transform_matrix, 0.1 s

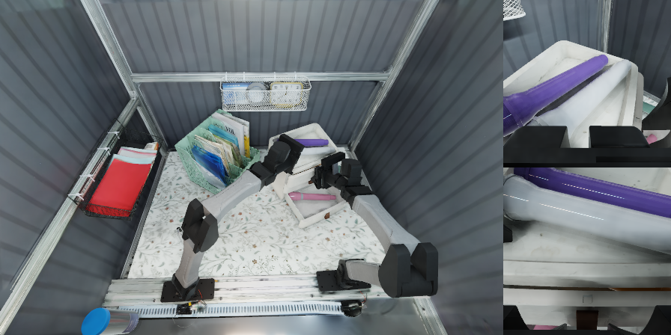R 377 -259 179, 81 33 -48, 38 -93 2, 46. L 413 -147 253, 64 -69 -34, -74 -67 -1, 0. Camera -107 54 899, 62 -3 -79, -6 -100 -1
right matrix: 0.442 0.379 0.813 0.377 0.195 -0.925 0.325 -0.259 0.876 0.015 -0.483 0.179; gripper: 0.046
left matrix: 0.223 -0.738 0.637 0.413 -0.263 -0.675 -0.689 -0.147 0.939 -0.014 -0.345 0.253; gripper: 0.000

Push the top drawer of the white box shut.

right matrix: 0.453 0.361 0.815 0.391 0.170 -0.933 0.318 -0.253 0.875 -0.006 -0.483 0.179
left matrix: 0.273 -0.734 0.622 0.411 -0.303 -0.680 -0.668 -0.143 0.913 -0.006 -0.408 0.224
